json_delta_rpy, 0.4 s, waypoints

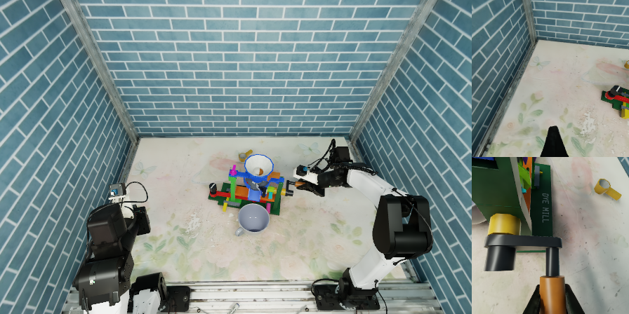R 371 -201 125, 27 64 -72, 96 -20 19, 22. L 186 344 296, 84 18 -51, 21 -98 0, 0. Camera -126 62 903, 64 -1 -77, -1 -100 1

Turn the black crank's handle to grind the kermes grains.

{"right": {"position": {"x": -15.3, "y": 6.7, "z": -36.4}, "rotation": {"roll": 3.3, "pitch": 6.8, "yaw": 1.3}, "grip": 0.21}, "left": {"position": {"x": -0.2, "y": -0.3, "z": 0.5}, "rotation": {"roll": -0.1, "pitch": -0.2, "yaw": -0.3}}}
